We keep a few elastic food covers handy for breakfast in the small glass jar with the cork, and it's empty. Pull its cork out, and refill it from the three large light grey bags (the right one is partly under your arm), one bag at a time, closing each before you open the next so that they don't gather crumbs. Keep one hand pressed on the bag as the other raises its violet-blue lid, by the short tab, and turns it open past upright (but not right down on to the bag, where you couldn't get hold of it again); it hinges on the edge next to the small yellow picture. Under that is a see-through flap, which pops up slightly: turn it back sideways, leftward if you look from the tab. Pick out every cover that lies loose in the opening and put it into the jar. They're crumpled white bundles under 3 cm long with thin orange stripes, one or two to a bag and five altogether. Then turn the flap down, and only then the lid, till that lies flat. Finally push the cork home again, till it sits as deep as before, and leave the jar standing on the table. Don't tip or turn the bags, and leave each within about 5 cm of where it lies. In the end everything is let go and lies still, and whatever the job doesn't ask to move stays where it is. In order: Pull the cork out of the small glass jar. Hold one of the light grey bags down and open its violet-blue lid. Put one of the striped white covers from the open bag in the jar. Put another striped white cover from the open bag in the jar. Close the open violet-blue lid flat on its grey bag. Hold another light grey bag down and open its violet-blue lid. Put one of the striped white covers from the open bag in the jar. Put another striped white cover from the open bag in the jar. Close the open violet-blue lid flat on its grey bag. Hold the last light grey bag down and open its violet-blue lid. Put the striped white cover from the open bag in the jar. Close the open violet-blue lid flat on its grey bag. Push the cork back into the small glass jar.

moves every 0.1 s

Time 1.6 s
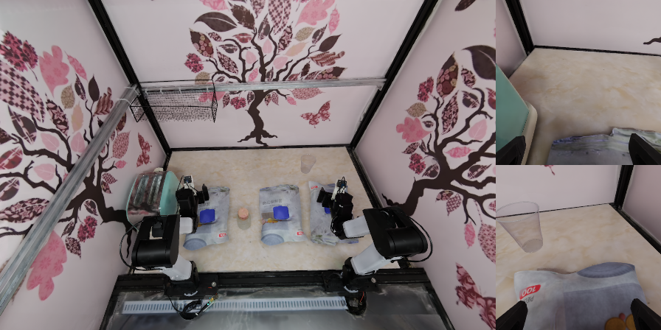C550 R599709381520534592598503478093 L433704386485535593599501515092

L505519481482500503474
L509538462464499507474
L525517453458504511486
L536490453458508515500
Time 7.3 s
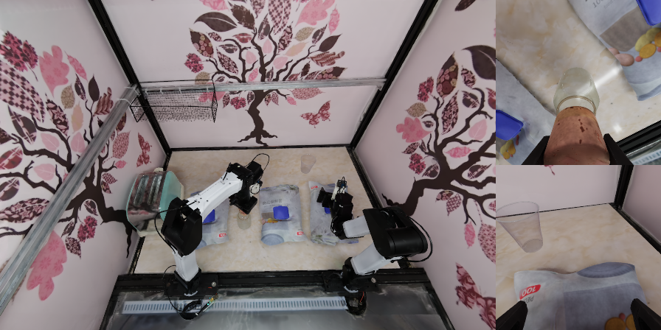C550 R599709381520534592598503478093 L494698351500600500577500436046

L496493495
L497494496
L497494497
L498495497
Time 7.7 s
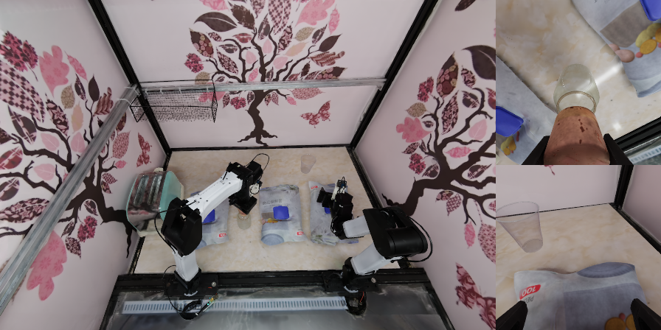C550 R599709381520534592598503478093 L493697350499600499577500437046

L499496498
L499496499
L500496500
L500497500
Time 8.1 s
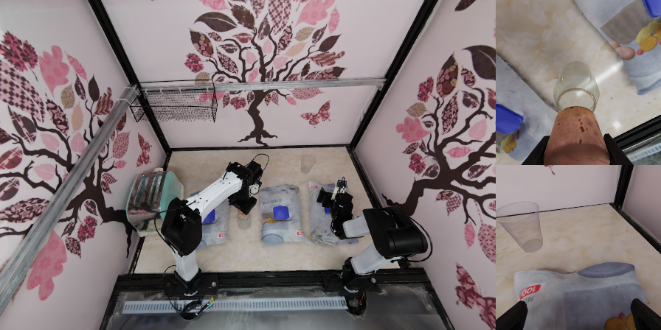C550 R599709381520534592598503478093 L493697350499600498577500437046

L501497500
hold
hold
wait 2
L503492485500497500500
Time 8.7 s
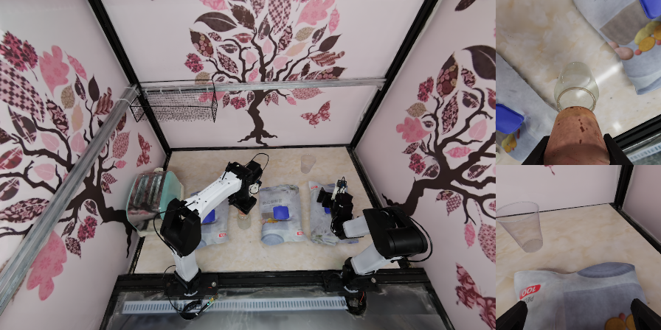C550 R599709381520534592598503478093 L493696350499600499577500437046

L506483470500494500500
L514481449501495498500
L521485432502497497500
L522509435501500497500
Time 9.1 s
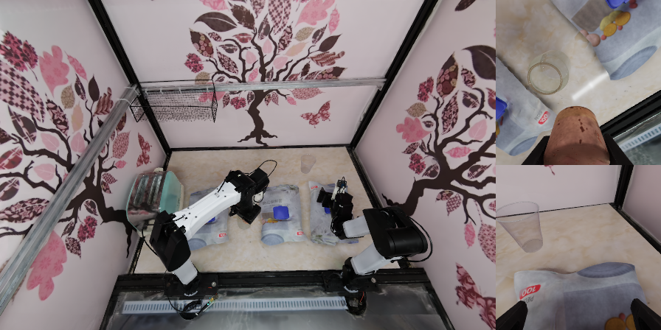C550 R599709381520534592598503478093 L498689334504600503576499435046

L521529447501500496500
L511560469499498499500
L505578485499496500500
L502576495499496501500
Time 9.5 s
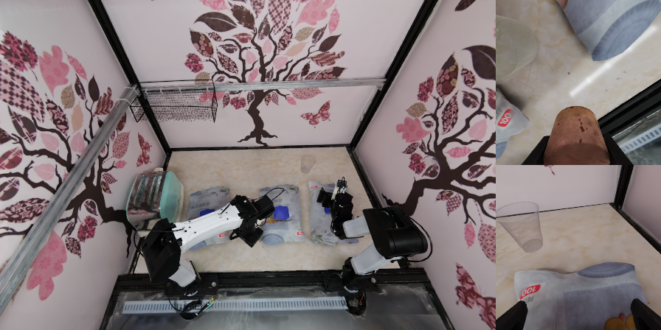C550 R599709381520534592598503478093 L498705321501600500575499434046

L503567499500497501500
L507550502
L506540502500498499500
L504529501
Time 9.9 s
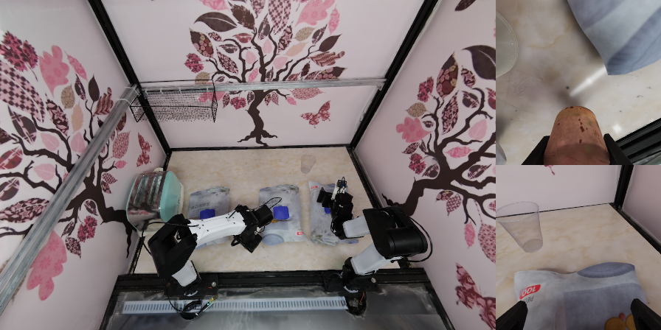C550 R599709381520534592598503478093 L498718321500600500576500435046

L502525499
L499522497499499502500
L497519496498499503500
L497516496498499503500
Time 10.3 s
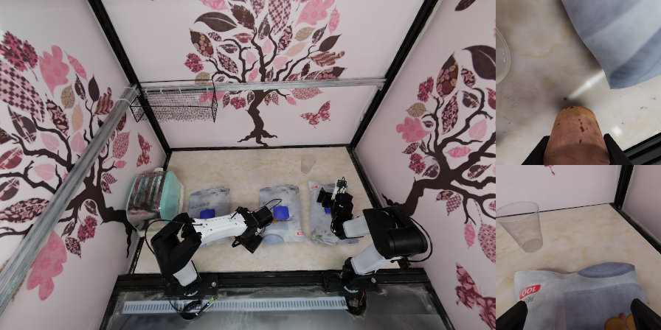C550 R599709381520534592598503478093 L499722322502600501576499436046

L496514495498499503500
L495513495498499503500
L495513494498499503500
L495513494498499503500
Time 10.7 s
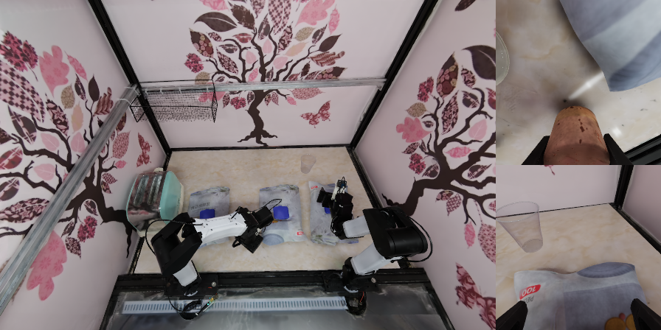C550 R599709381520534592598503478093 L499723322502600501577499436046

L495512494498499503500
L496510495498499503500
L498506497
L500502499
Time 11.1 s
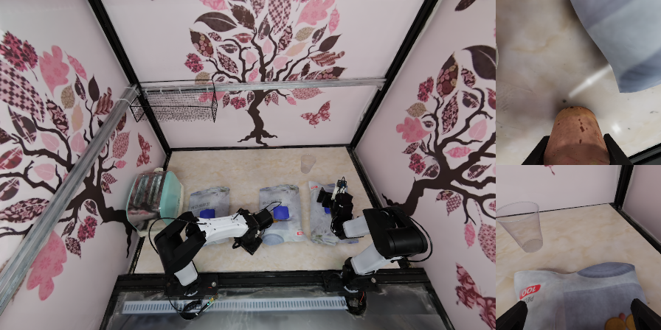C550 R599709381520534592598503478093 L498726321500600499577500436046

hold
hold
hold
R493505489491501502460 L499500500500501500520
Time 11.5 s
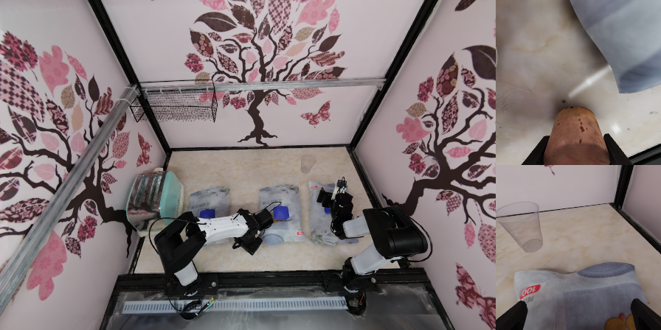C550 R599709380520535592598502478083 L498726321500600500577500437049

R487510477481503503460 L499500500500501500520
R470483477485502507460 L495484496498498502513
R457458482492501510460 L491467492496495504500
R444463481494500511460 L486456501495482503495
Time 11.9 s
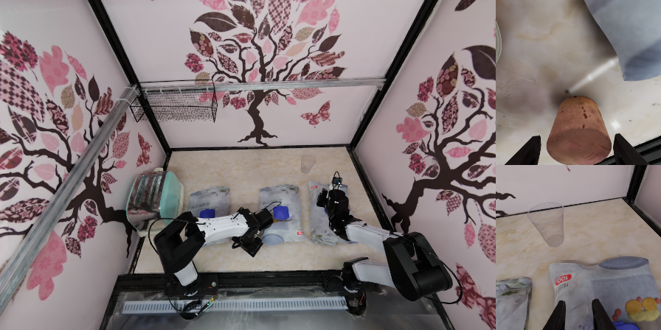C550 R586698376512540591598509483016 L496722320496600497579501438065

R439480476491500511476 L483450512496470500495
R435504471487499509494 L474457520495459500490
R435509470487499508500 L468464523493453502490
R433505472489499509500 L467473523492451503490
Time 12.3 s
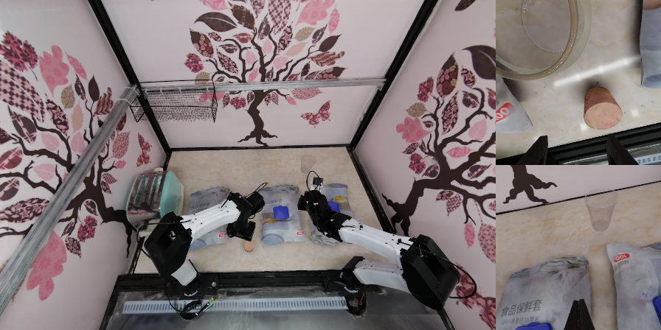C550 R559695368497550587598517493000 L490711328499600493596499473051

R432501475491500510500 L469477524492450503490
R431498476492500510500 L469485524492450504490
R430498476493500510500 L468492525491450505490
R430498476493499510500 L466498524490450507494
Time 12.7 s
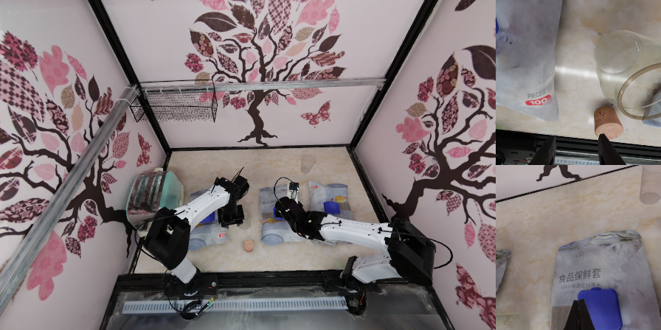C550 R536695361486556582597525500000 L481707336501599488598501518039

R429498476493499511500 L465501525490449507500
R428497477493498511500 L465502525490449509500
R427497477494498511500 L465503525491449510500
R425496476494497511500 L466503525490450511500
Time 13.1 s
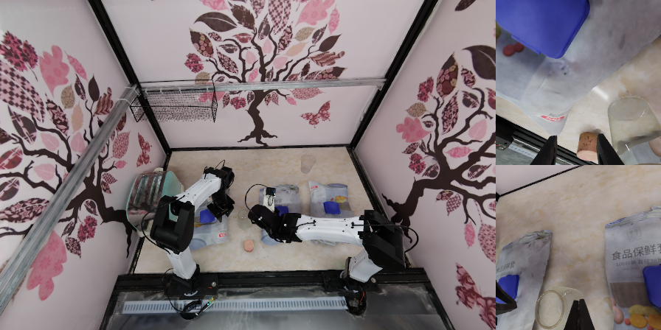C550 R506695352473559576593536505000 L470710347502598479572513569036

R422496476494495512500 L465503524490450512500
R420499476494494514500 L464503524489450513500
R419502476494493515500 L463503523489450514500
R429520478494493513500 L464503522489454514500
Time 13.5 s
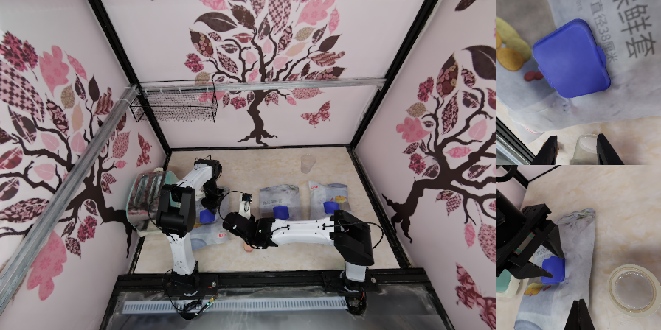C550 R480696345459559570587548510000 L460713358505596473528525593036

R436535479494493512500 L465503521489458513500
R453540484495495509500 L471501515491468511500
R463537488496496507500 L477500509492476509500
R475522493498498507500 L486496500493486506500
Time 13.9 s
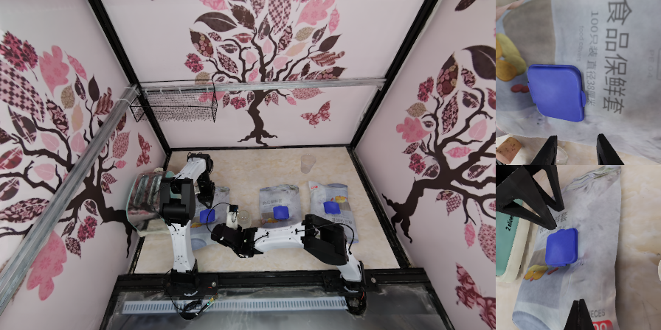C550 R469711340454562564585551512000 L453715365506595470498530595036

R482510497500499507500 L491495495494492504500
R487504499500500506500 L493494492495495503500
R491505499500500504500 L493495492495497503500
R494510498 L493495492495498502500
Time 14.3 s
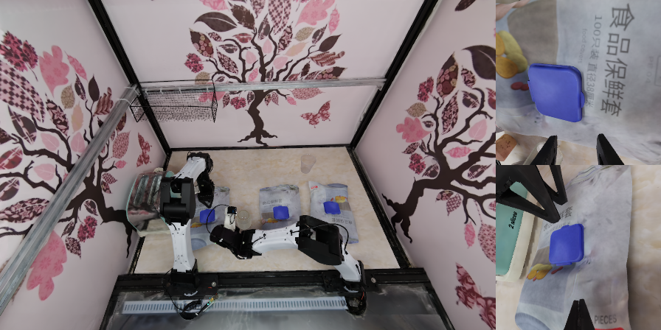C550 R465714340450560563582555513000 L452715366506595469492532595036

R496512498 L493495493495498502500
R497513498 L494496494496498502500
R498514498 L496498496497499501500
R500515497 L498499497
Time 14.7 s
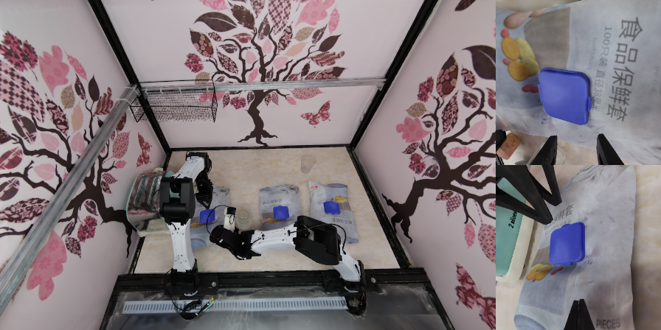C550 R464715340449559563582556513000 L451714364505594466490535593036

R502516496
R503515496
R502512497
R501509497
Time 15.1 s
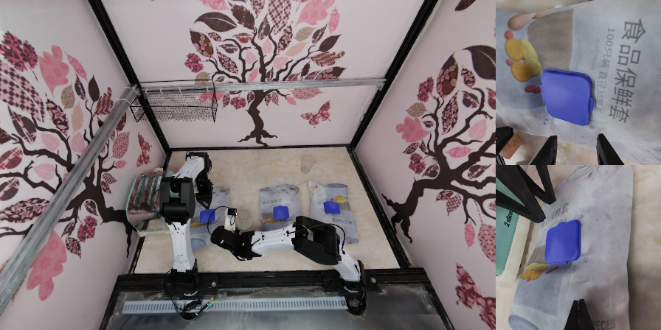C550 R465717340449559563582556513000 L450714364505593465490536593036

R500509497
R501509497
R501509497
R501509497
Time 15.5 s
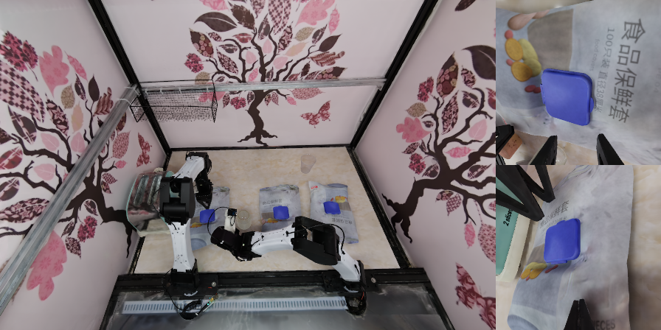C550 R465718339449559563581557513000 L450714364505593465490536593036

R501506498
R501503499
R501503499
R501503499
R502503499
R502503499
R501503499
R502503499
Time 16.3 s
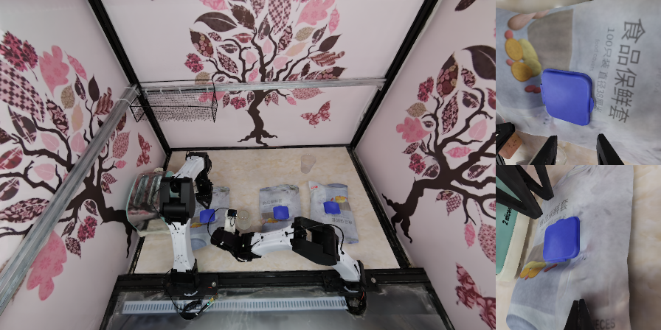C550 R465719339449558563581557513000 L450714364505593465490536593036

R501503499
R501503499
R501503500
R501503499 L496510502502500500500
R501504499 L491519503
R502505499 L492522500
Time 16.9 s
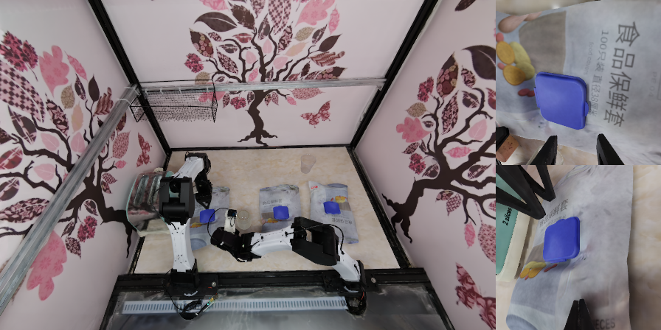C550 R465719339449558564581557513000 L449716365505594466489534593036

R502506499 L495522496
R502506499 L499516495
R502506499 L500511495499501501500
R502506499 L500506497
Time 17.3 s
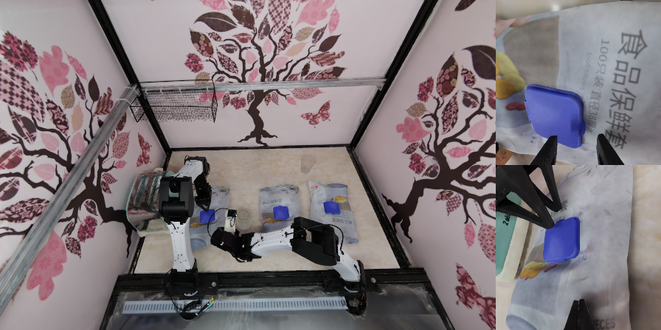C550 R465719339449558564581557513000 L448720364506594466489534593036

R502506499 L500504497
R502506499 L500503496
R502506499 L500503496
R502506499 L500503496
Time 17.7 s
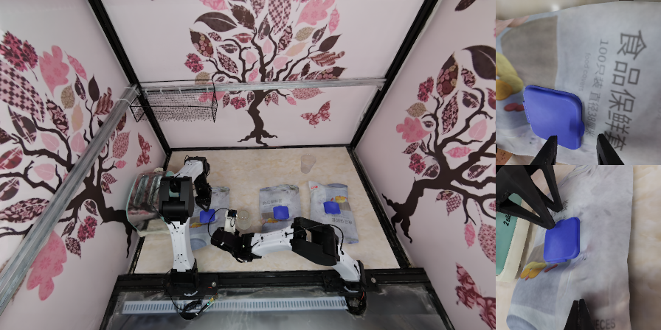C550 R465719339449558564581557513000 L448721364506594466489534593036

R502505499 L500503496
R502506499 L501501497
R502505499
R502505499
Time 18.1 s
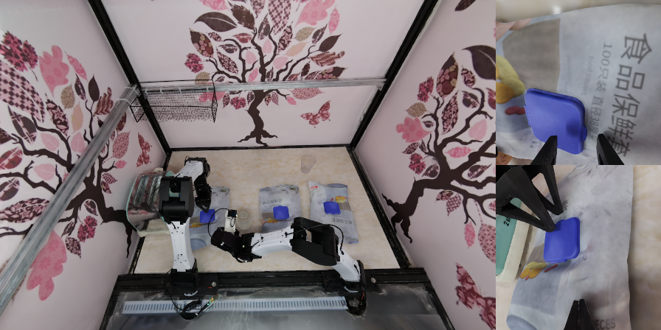C550 R465719339449558564581557513000 L448721363505594465489535593036

R502505499
R503505500
R503505500
R503505500
R502504500
R502504500
R502504500
R502504500
R501503500
R501503500
R501503500
R501503500
R501503500
R501503500
R501503500
R501503500
R501503500
R501503500 L501503500
R501503500 L502507500501500500500
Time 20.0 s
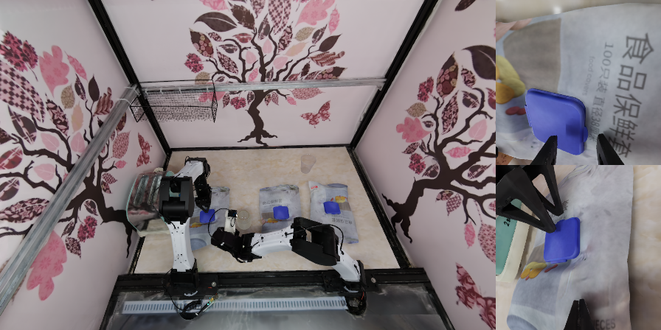C550 R465719339449557564581558513000 L448722363505594465489535593036

R501503500 L502507498
R501503500 L502506497
R501503500 L502506496
R501503500 L502506494
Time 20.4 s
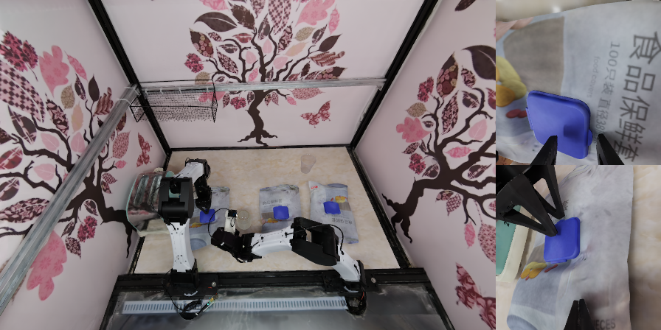C550 R465719339449557564581558513000 L448722362505594466490534593036

R501503500 L503506493
R501503500 L502505491
R501503500 L502504489498500500500
R501503500 L502502486496500500500
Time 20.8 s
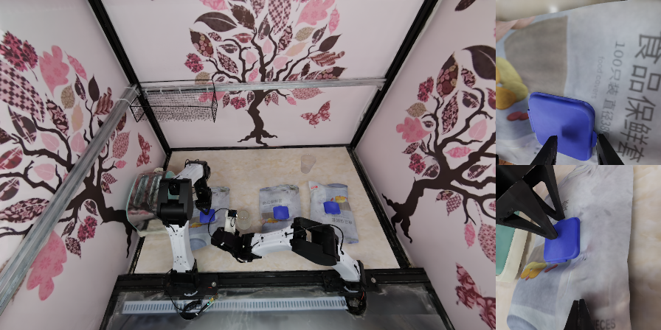C550 R465719339449557564581558513000 L448722361504595468490532594036

R501503500 L503496484495500500500
R501503500 L503490483494500500500
R501503500 L502484482494500500500
R501503500 L502477481493500499500
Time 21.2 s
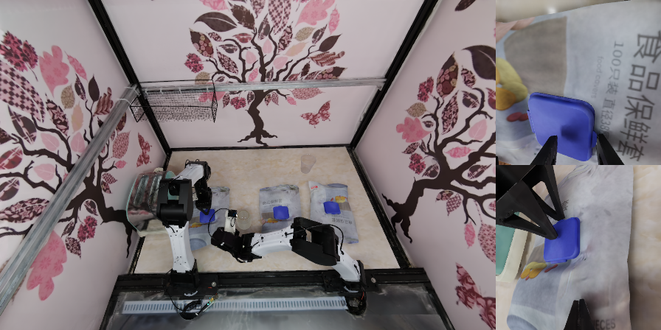C550 R465719339449557564581558513000 L448722361503595469490531595036

R501503500 L500478495495499499500
R501503500 L498481510496498499500
R501503500 L498493515497498499500
R501503500 L498508516498498499500
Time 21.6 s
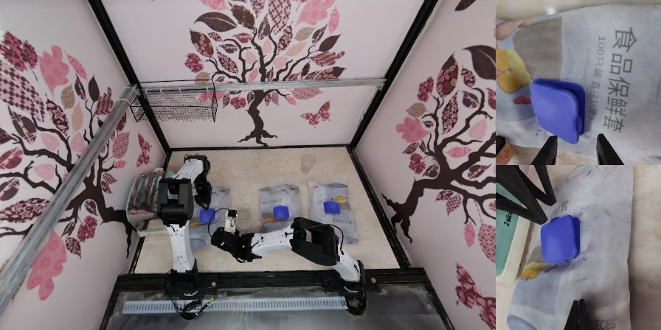C550 R465719339449557564581558513000 L449717365503595469490531595036

R501503500 L499515500496499499500
R501503500 L500515492496499499500
R501503500 L502507486
R502503500 L503501483498499499500
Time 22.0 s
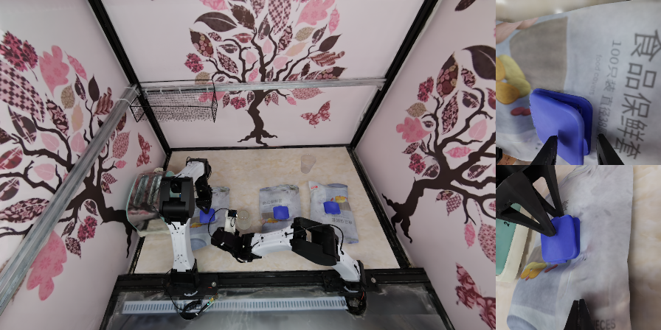C550 R465719339449557564581558513000 L448722361503593463490537592036

R501503500 L503490485
R501503500 L503482487502499499500
R502503500 L504476484
R502503500 L505474481501499499500
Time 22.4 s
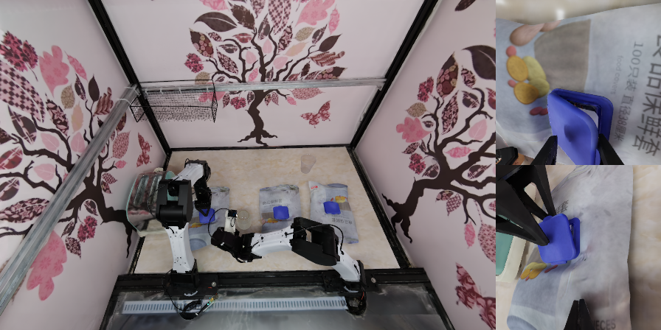C550 R465719339449557564581558513000 L449718357503594465491535593036

R501503500 L505475479
R502503500 L505477477
R502503500 L506481473500497499500
R501503500 L506485471500497499500
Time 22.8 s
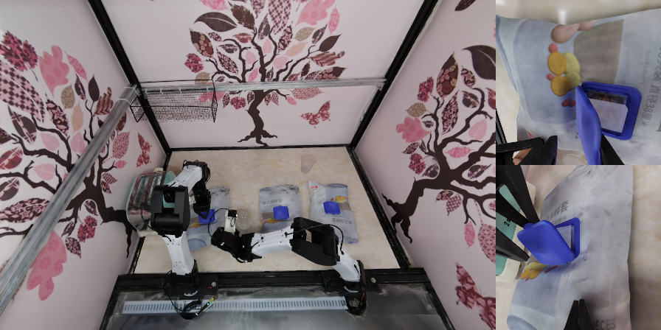C550 R465719339449557564581558513000 L450713350503594466491534594036

R501503500 L507488469500497499500
R501503500 L507490471501497499500
R502503500 L506495474
R501503500 L505499477501498499500
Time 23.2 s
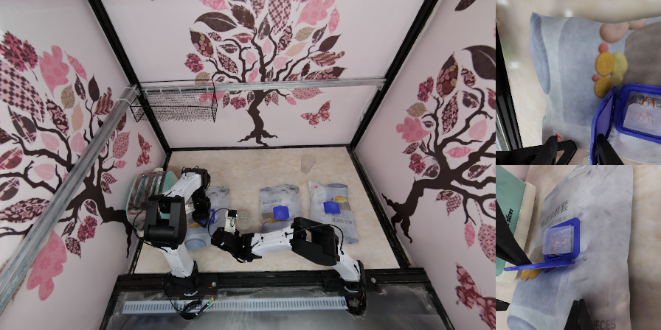C550 R465719339449557564581558513000 L451711339503594465491535593036

R504494499499500497500 L504500481499499498500
R506484499499500495500 L503499483498500498500
R504470499499500497500 L503489500502506494500
R501456500500500499500 L503479514507513491500
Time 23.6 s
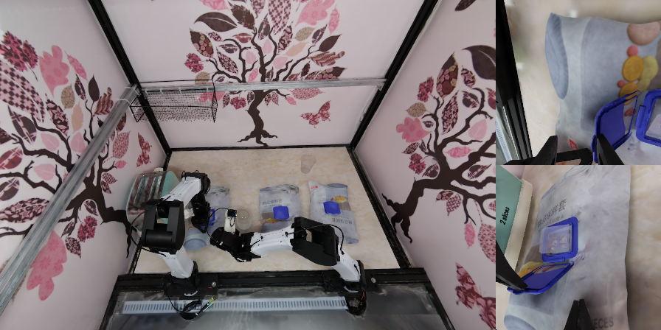C550 R465719339451560563583554512000 L451711335503593463494537593036

R500457500 L500479523512523485500
R497458502502501505500 L497484525514532480500
R494459503503501507500 L493491523515538478500
R491458503503501509500 L492494526518541477500
